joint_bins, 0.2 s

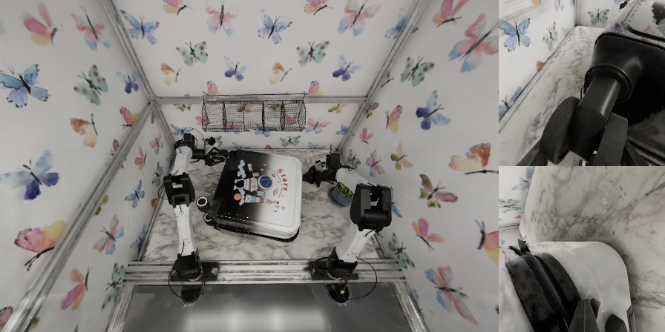R joints -5 108 75 -33 -43 34, 427 -228 117, 37 66 -66, -33 -57 -75, 0. L joints 7 144 138 -69 68 72, 528 220 184, 22 -90 -38, -97 -24 2, 61. Camera -116 65 897, 63 0 -78, -1 -100 0

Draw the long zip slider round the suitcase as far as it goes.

133 104 95 160 144 162 0 128 128 128 128 128 128 64
